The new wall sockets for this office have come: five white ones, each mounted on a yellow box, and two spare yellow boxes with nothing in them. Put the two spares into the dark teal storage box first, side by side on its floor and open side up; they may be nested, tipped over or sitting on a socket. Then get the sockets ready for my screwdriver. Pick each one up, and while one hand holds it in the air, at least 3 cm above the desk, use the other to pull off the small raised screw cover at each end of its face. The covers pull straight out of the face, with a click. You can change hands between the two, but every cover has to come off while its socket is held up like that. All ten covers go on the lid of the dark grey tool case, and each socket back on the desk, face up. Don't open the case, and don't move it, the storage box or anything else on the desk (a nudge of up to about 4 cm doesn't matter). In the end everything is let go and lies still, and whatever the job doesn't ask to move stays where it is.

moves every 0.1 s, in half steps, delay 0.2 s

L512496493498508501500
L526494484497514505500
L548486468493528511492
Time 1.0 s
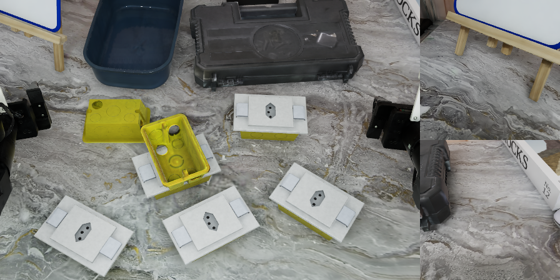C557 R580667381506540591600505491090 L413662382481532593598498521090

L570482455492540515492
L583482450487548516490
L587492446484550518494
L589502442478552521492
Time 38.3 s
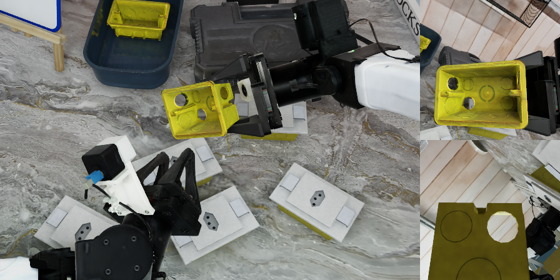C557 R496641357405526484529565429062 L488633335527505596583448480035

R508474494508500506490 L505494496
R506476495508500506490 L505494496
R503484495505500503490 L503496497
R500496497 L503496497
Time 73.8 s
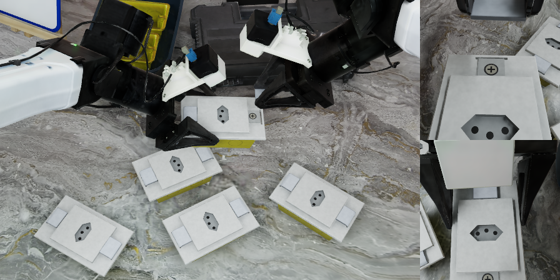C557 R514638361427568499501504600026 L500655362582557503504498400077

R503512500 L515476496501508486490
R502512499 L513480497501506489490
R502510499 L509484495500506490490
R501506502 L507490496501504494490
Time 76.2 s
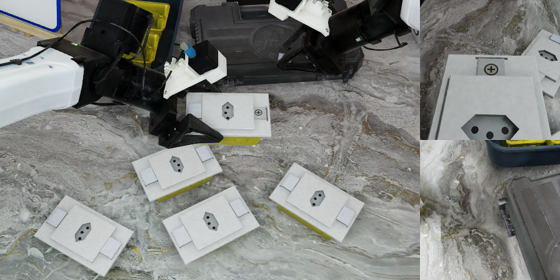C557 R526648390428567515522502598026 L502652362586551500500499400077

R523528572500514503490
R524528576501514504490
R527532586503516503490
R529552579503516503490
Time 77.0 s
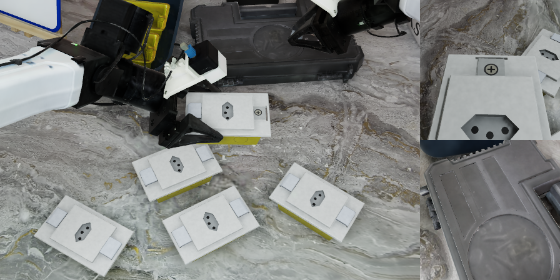C557 R534659410429565526536502593026 L502652362586551500501499400077

R503544513
R502538512
R504536507
R504532507494500499514
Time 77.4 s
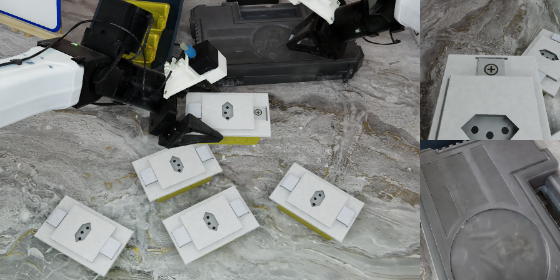C557 R534663412429564528536499593026 L502652362586551500501499400077

R504532505494500499514
R503530503494500499513
R504524505
R504518505
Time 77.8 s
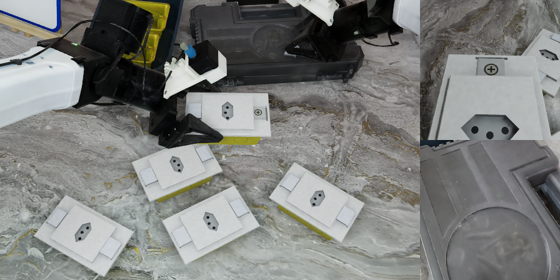C557 R534665412429565528536500593039 L502652362586551500501499400077

R504510505
R503476503
R500446500
R494414474503492503511
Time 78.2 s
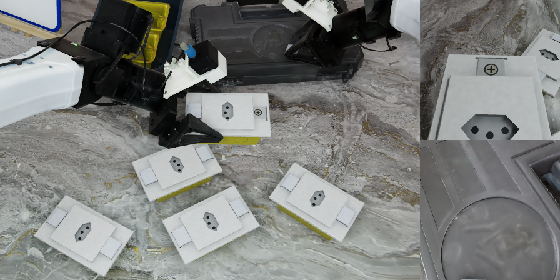C557 R534667412429565527537502593039 L502652362586551500501499400077

R488394442502486506511
R482382400502478509522
R476366374507470512516
R477396397507474512524
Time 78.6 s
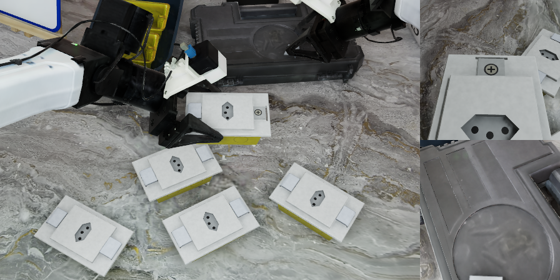C557 R534659409428565524534503594057 L502652362586551500501499400077

R475426404505476512516
R472454409502476512508
R470462395499476511500
R472458416500480510500
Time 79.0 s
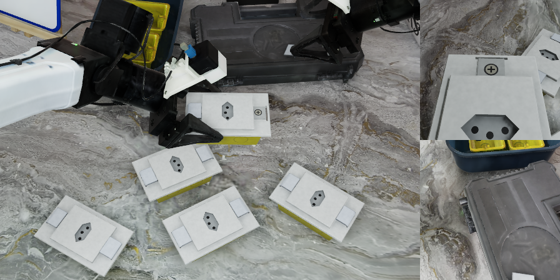C557 R533646396423562519525501597080 L502652362586551500501499400077

R465452414505478512500
R459456409507478512500
R453468393505476512500
R460468414506480511500
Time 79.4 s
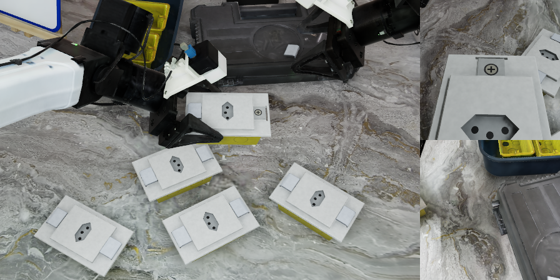C557 R530643386421559513518503598080 L502652362586551500501499400077

R459468419507480512508
R458476415507480512508
R452484402506478513505
R458480418507480512500
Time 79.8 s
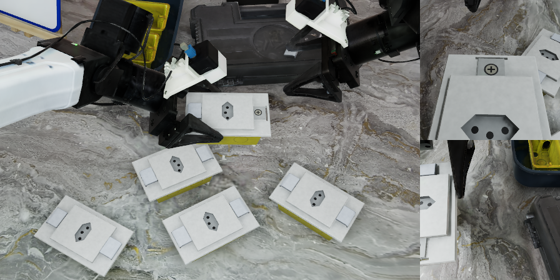C557 R525642374418557506510503599088 L502652362586551500501499400077

R457484439509484511500
R455494455509488511500
R448510462506490508500
R449514472504494507500
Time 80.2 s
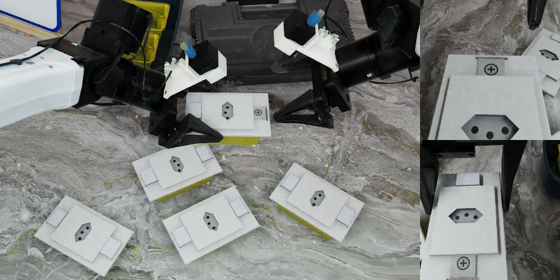C557 R520643365417555501502503600088 L502652362586551500501499400077

R463500487506498508500
R470502491505500506500
R472504492504500505500
R470506489
